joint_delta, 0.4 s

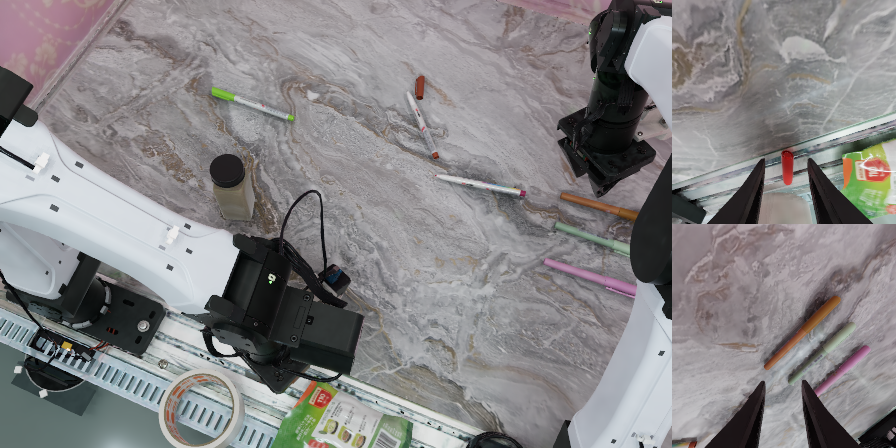R joints 12 122 99 -70 13 57, 392 -254 65, -2 -23 -97, -69 -70 18, 36. L joints -83 95 52 -46 0 -60, 28 46 17, 0 0 -100, -39 -92 0, 41. Camera -84 -78 703, 40 16 -90, 38 -93 0

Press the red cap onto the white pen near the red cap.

R549481513483454072501 L498516500508501493489
